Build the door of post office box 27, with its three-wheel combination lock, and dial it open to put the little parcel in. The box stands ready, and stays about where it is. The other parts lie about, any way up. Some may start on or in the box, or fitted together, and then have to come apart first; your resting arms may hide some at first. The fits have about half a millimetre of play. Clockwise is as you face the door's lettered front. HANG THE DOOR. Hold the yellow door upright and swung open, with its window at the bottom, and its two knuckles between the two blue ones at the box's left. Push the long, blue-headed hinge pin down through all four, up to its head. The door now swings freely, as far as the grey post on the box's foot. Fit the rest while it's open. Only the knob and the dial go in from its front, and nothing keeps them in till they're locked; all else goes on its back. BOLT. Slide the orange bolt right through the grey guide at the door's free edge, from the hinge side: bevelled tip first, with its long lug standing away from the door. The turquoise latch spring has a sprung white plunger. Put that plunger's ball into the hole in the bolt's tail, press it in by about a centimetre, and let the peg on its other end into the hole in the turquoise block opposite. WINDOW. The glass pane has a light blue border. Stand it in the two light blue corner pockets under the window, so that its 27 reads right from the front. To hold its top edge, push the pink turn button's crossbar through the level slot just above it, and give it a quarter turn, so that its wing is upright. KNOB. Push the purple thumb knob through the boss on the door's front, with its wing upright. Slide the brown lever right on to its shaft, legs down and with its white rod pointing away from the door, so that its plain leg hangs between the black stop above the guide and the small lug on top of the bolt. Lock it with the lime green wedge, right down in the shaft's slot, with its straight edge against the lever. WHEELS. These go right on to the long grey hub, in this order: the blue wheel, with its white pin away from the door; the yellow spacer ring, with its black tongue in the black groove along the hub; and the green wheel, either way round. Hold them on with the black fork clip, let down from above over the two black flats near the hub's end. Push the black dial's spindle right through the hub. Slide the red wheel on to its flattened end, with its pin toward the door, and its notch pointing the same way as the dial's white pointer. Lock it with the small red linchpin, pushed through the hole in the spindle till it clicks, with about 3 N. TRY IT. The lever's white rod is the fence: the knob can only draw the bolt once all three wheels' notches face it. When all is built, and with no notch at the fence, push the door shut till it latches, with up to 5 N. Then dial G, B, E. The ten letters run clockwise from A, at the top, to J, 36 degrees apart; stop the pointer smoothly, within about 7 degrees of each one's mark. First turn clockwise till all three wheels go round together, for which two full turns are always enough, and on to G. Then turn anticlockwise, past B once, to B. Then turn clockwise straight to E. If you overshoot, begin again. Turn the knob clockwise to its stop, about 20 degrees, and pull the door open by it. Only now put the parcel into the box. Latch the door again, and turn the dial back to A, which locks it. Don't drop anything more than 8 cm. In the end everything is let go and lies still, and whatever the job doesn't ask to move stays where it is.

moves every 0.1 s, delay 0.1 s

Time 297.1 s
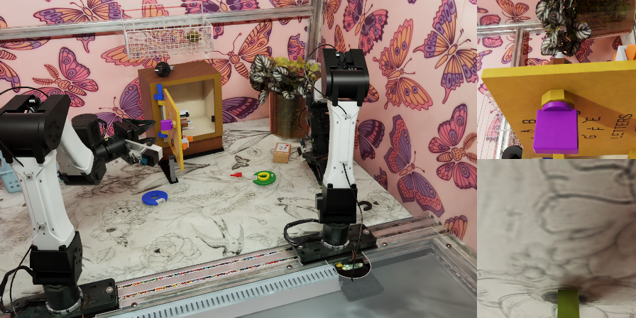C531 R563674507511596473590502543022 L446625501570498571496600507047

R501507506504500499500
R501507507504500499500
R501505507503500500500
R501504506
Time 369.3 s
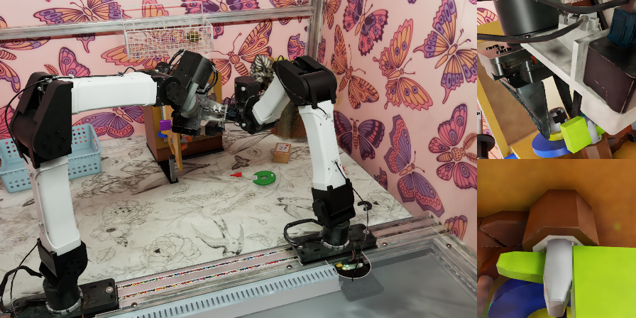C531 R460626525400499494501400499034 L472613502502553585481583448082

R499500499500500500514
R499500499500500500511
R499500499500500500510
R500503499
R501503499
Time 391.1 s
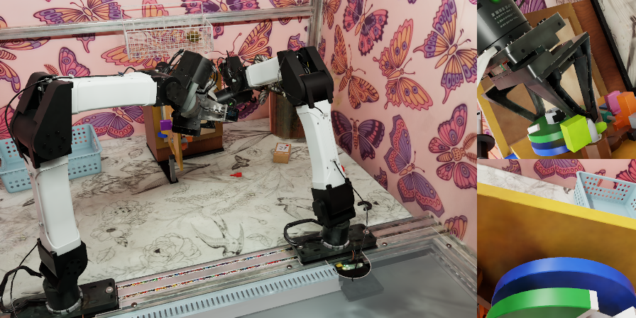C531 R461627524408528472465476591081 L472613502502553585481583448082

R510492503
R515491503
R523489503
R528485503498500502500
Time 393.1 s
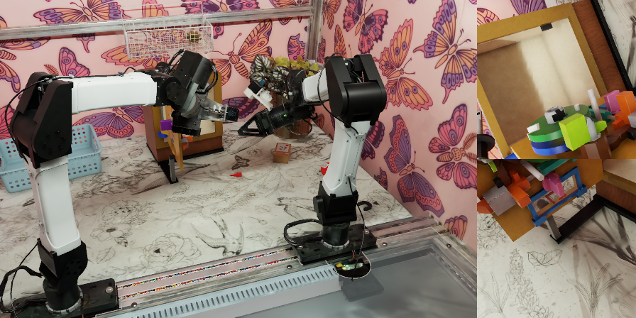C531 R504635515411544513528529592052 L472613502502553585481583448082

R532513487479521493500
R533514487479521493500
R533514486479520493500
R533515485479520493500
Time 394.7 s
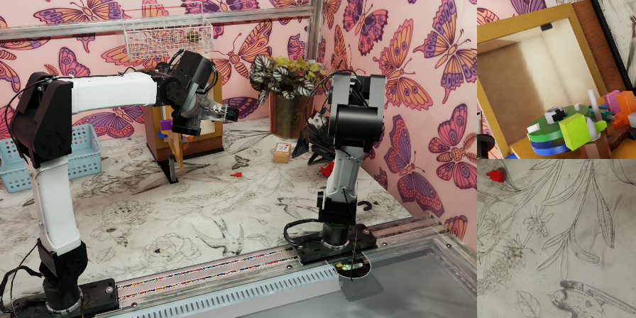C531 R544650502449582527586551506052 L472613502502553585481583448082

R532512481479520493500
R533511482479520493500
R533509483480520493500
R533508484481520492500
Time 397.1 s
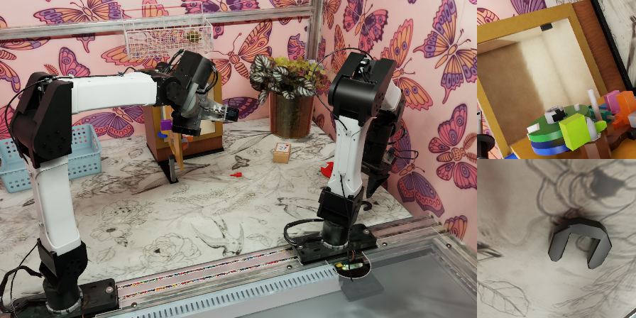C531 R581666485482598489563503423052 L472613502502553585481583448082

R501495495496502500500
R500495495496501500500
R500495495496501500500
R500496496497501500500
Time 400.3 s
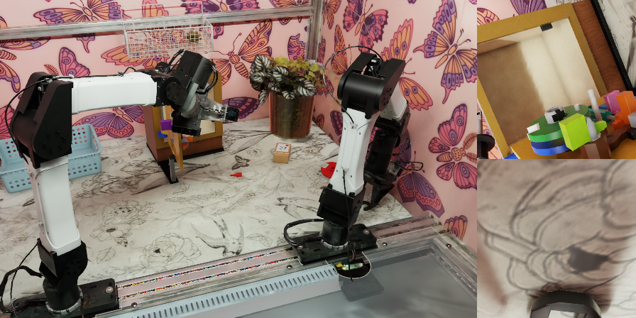C531 R586675487482598487558500419052 L472613502502553585481583448082

R499508497
R498507497
R498506496
R498506496
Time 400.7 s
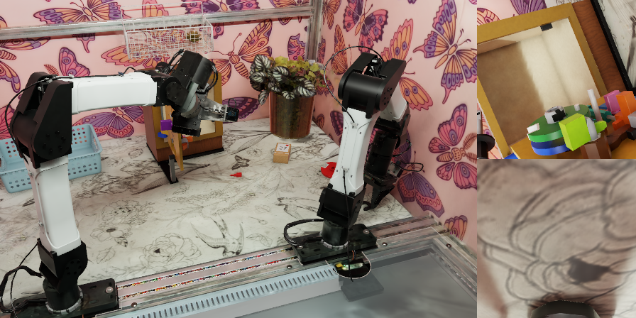C531 R587676487482598488558500419052 L472613502502553585481583448082

R497506495
R497506495
R498504496499499501460
R500502499500499501460
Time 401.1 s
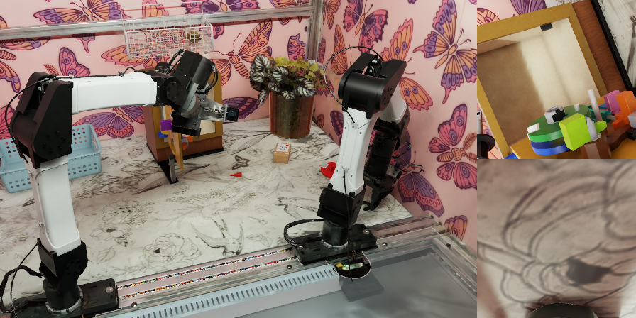C531 R586677486482597487559500419044 L472613502502553585481583448082

R501501500500500500464
R501501500500500500464
R501501500500500500464
hold
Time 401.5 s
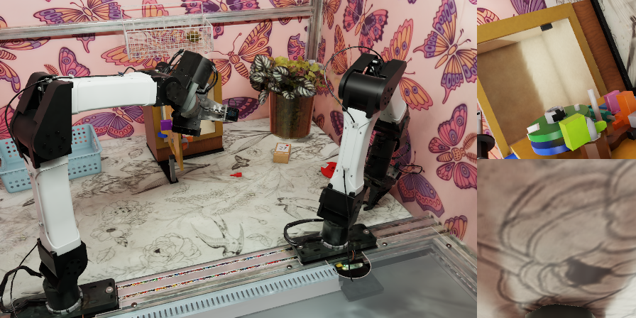C531 R586677486481597487559500419036 L472613502502553585481583448082

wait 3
R498497500
R495493500
R489486499501499500490
R483479499502498501490
R474472500506495503490
R467470501508492506490
R460473503510489509490
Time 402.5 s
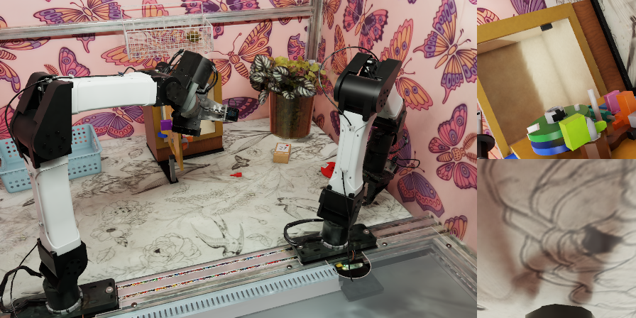C531 R583672487483598490562503422036 L472613502502553585481583448082

R457476506512485511490
R455479509514483512490
R456479511516482513490
R456479512517481513490
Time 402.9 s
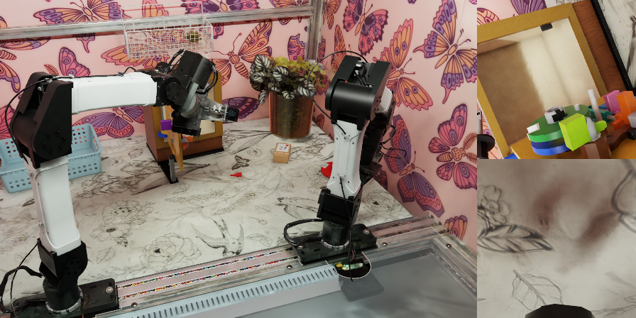C531 R573666490478598499573516433036 L472613502502553585481583448082

R456478512518481514490
R455478513518480514490
R455478513518480514490
R455478513519480514490
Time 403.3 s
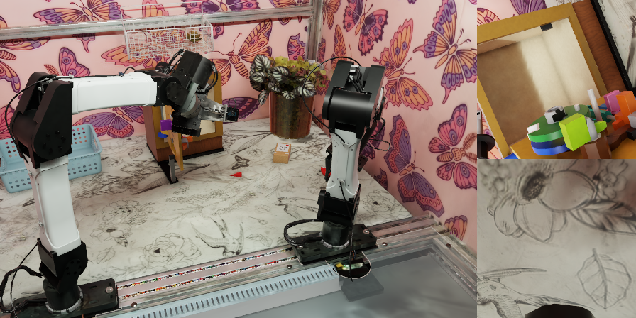C531 R562661494468594510582532452036 L472613502502553585481583448082

R456477514519481514490
R457476515520481513490
R458475518521480513490
R458475518522480513490
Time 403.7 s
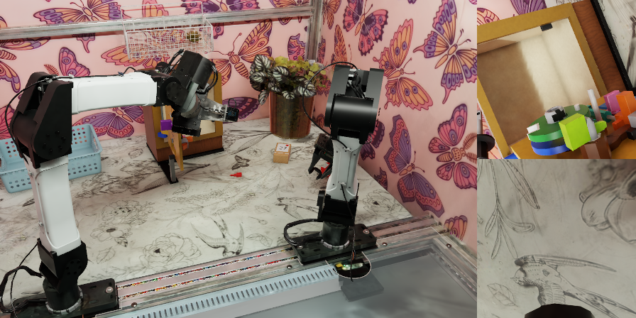C531 R551656497456589516585546474036 L472613502502553585481583448082

R458474518522480514490
R458473518523480514490
R457472518523480514490
R457472518523480514490
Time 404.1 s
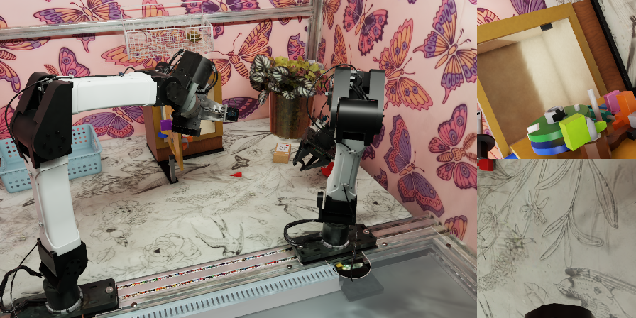C531 R540652501445581520582557499036 L472613502502553585481583448082

R457471518523480514490
R458470518523480515490
R458469518523480515490
R458469518523480515490
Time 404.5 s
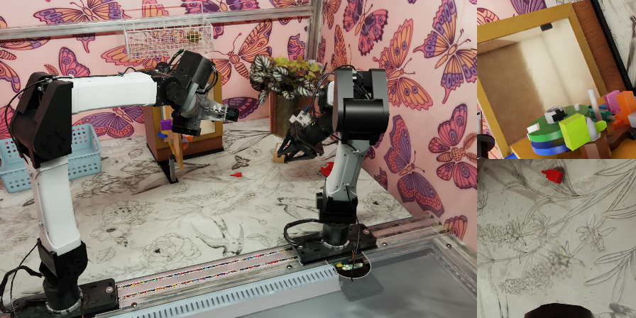C531 R530648504433571521574562525036 L472613502502553585481583448082

R458467519524479515490
R458464520524479515490
R458462521525479515490
R458461520526479515490
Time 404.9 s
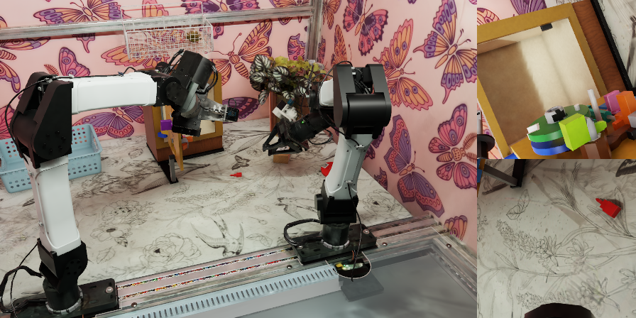C531 R519644508423561518561563547037 L472613502502553585481583448082

R458461518525478516490
R458461517525478516490
R458461517525478516490
R458461515525478516490
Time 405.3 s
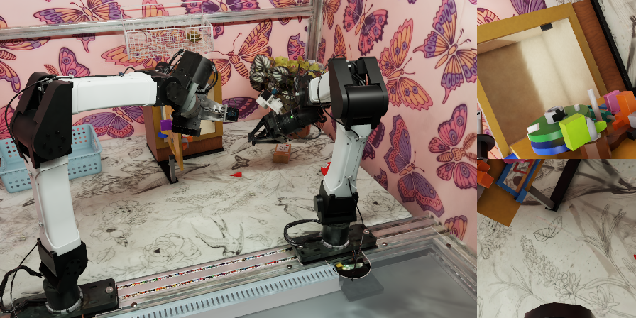C531 R508639513415551512544558568037 L472613502502553585481583448082

R458460514525477516490
R459460513525477516490
R459461512524477516490
R460462510524477516490
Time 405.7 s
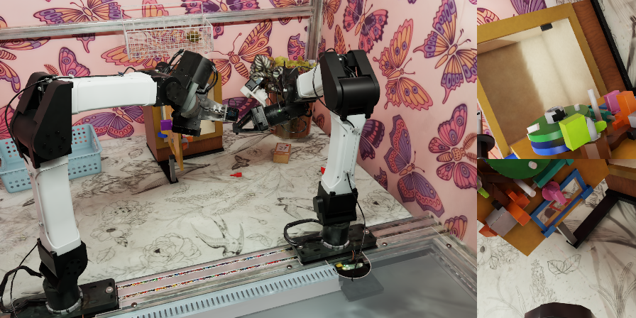C531 R497633518409541504524547585037 L472613502502553585481583448082

R461462508523477516490
R461463507523477516490
R462463506523476516490
R462465504521476516490
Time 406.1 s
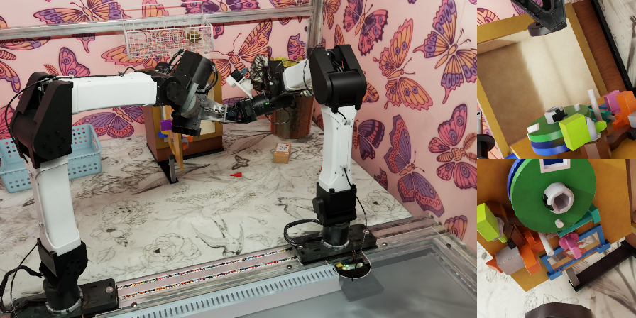C531 R486627524405532492502530595036 L472613502502553585481583448082

R464466502520476515490
R468470498517478514490
R472473495514480513490
R482479491508485510490
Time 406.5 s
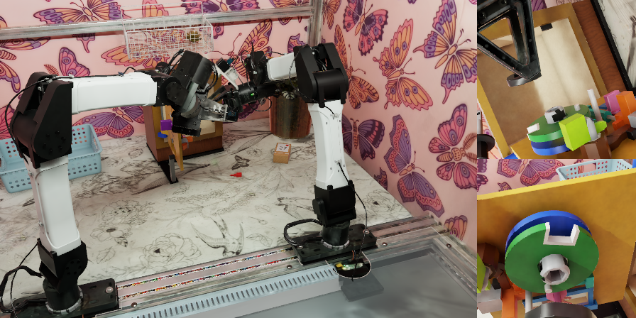C531 R476621529405525479481509598037 L472613502502553585481583448082

R488483489505488508490
R491484489503490507490
R492484491502492507490
R493485491500494506490
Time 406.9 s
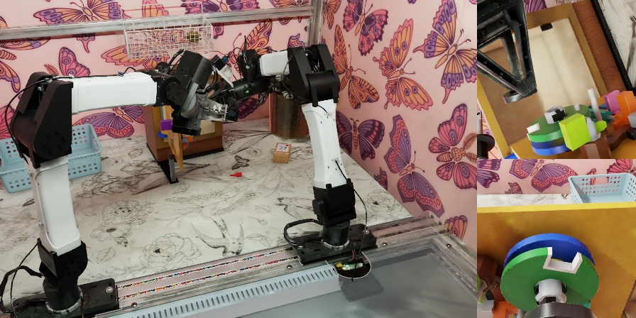C531 R472619530407523473472499596037 L472613502502553585481583448082

R495486490499495505490
R495487491499496505490
R492488490498496505490
R489490489498496505490
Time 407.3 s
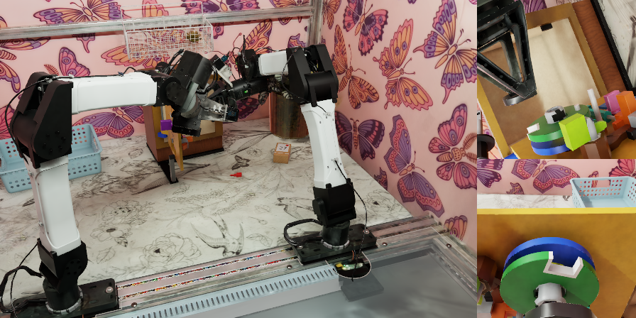C531 R472619529407523472471499596037 L472613502502553585481583448082

R488493489498496504490
R489496491499498503490
R490495493499498503490
R491495494
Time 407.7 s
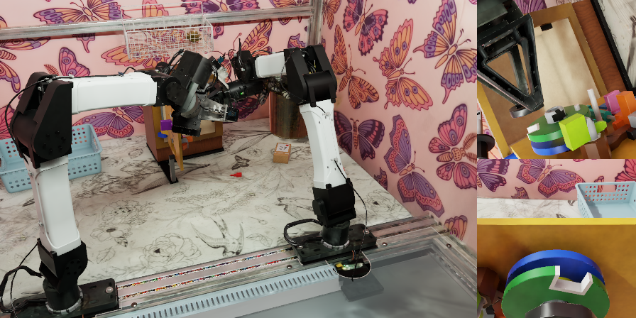C531 R469620527407521470469500595037 L472613502502553585481583448082

R491492494501499503490
R491494494
R492494493
R494490495
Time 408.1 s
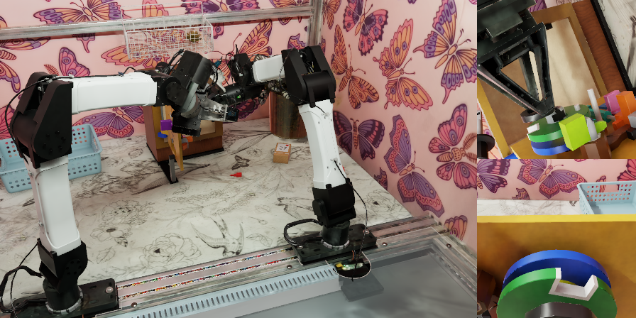C531 R467622526407521469469501595037 L472613502502553585481583448082

R496488496
R498488496
R498488496502499502490
R498488496502499502490
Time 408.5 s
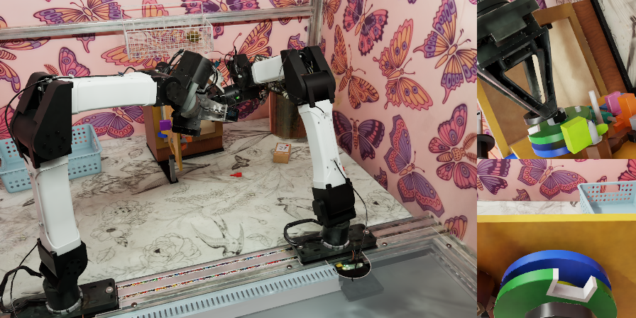C531 R466622526407520469469502595037 L472613502502553585481583448082

R498488496503499502490
R498489496502499502490
R499491497
R500495498
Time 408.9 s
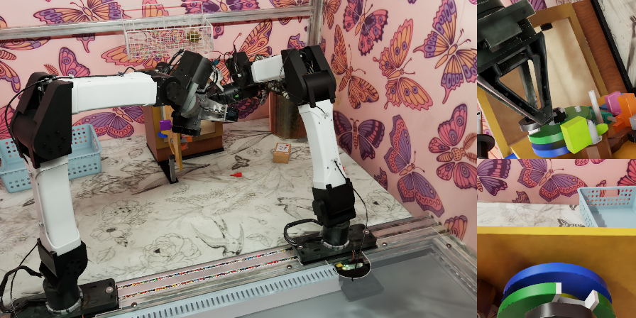C531 R465620526407520469468499595037 L472613502502553585481583448082

hold
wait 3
R501500500501500501490
R500500500502500502490
R499501500505500504490
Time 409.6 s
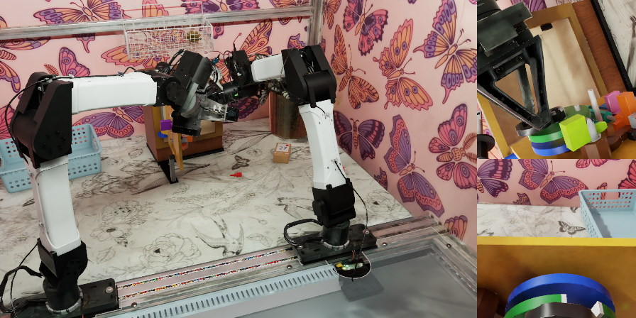C531 R465619525407519469468498595037 L472613502502553585481583448082

R499501499508500505490
R499501500509500506490
R498499501509500505490
R498499502506500504490
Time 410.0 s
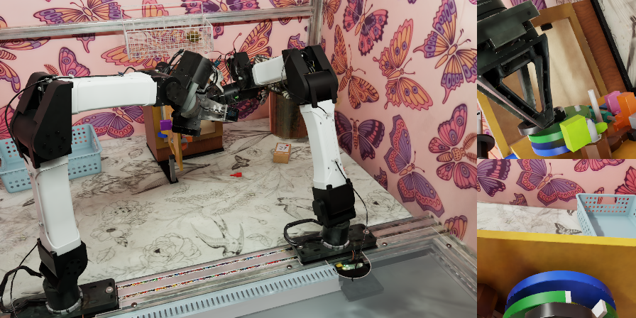C531 R465620525406517470468491594037 L472613502502553585481583448082

R499499501504500503490
hold
hold
hold
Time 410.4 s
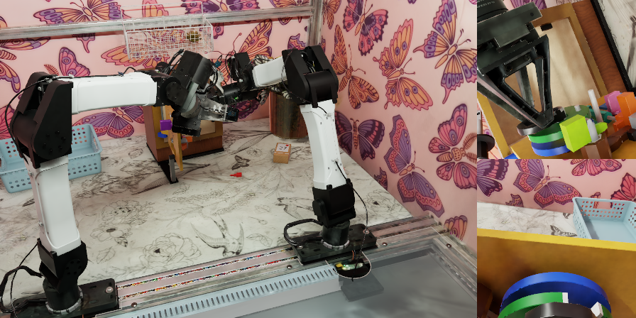C531 R465620525406516470468488594037 L472613502502553585481583448082

hold
hold
hold
hold
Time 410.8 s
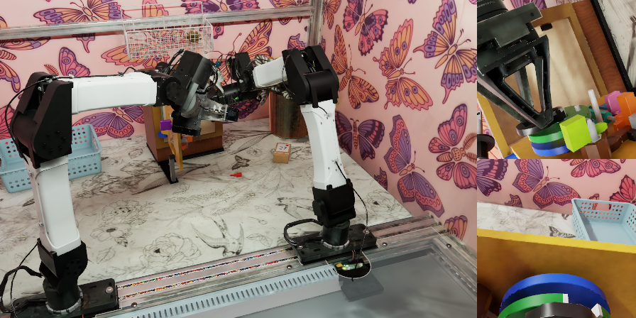C531 R465620525406516471468487594037 L472613502502553585481583448082

hold
R499501500
R497502500500500499490
R498502499
R498502500
R498502500
R498502501
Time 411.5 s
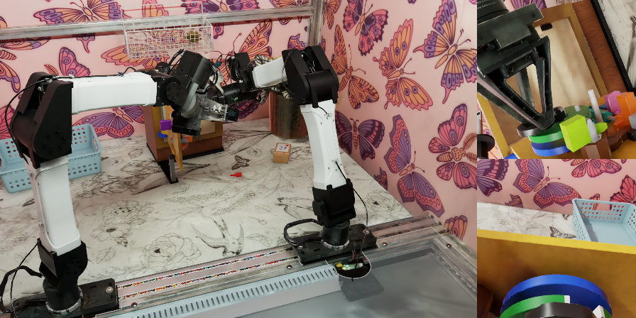C531 R464620525406516470468487594037 L472613502502553585481583448082

R498502501
R498502500
R499503501
R499504501
R500506502
R499508502
R499510502
R499512502500500498490
R499514502
R499516502
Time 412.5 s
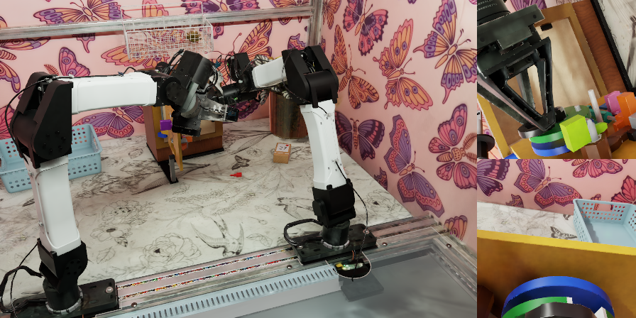C531 R464620524406516470468486594037 L472613502502553585481583448082

R499518503
R498520503
R498522503
R498524503
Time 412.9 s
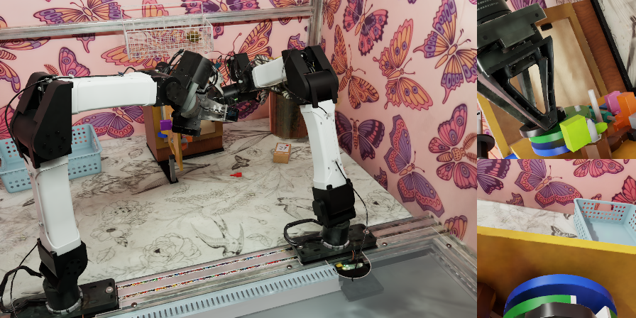C531 R464620524406516470467485593037 L472613502502553585481583448082

R498526503498500497490
R499525503498500497490
R499524503497500496490
R499523503495500496490
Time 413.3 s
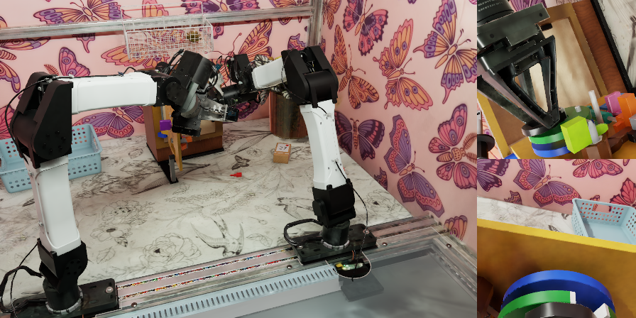C531 R464621525406516470467481593036 L472613502502553585481583448082

R499522502495500496490
R499521502494500496490
R499520501494501496490
R500518501494501496490
